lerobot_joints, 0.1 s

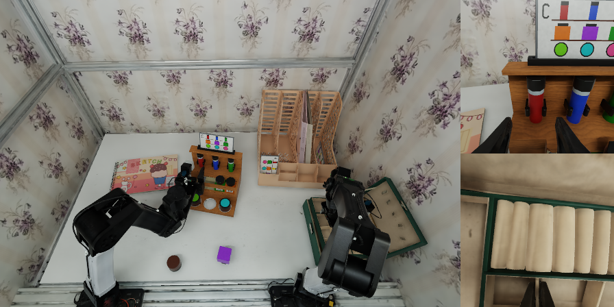R joints -24 85 56 -59 19 59, 206 -451 83, -8 -31 -95, -99 -10 12, 2. L joints -41 114 42 71 -28 -1, 415 49 146, 97 -22 0, -22 -97 0, 46. Camera -127 -76 873, 65 -1 -76, -2 -100 0
{"right_j1.pos": -24.2, "right_j2.pos": 84.9, "right_j3.pos": 56.1, "right_j4.pos": -58.8, "right_j5.pos": 19.2, "right_j6.pos": 59.1, "right_grip.pos": 2, "left_j1.pos": -40.9, "left_j2.pos": 113.9, "left_j3.pos": 42.2, "left_j4.pos": 71.1, "left_j5.pos": -27.7, "left_j6.pos": -0.5, "left_grip.pos": 51}

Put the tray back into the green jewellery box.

{"right_j1.pos": -24.2, "right_j2.pos": 85.5, "right_j3.pos": 54.2, "right_j4.pos": -53.6, "right_j5.pos": 20.8, "right_j6.pos": 59.4, "right_grip.pos": 0, "left_j1.pos": -40.9, "left_j2.pos": 113.9, "left_j3.pos": 42.2, "left_j4.pos": 71.1, "left_j5.pos": -27.7, "left_j6.pos": -0.5, "left_grip.pos": 52}
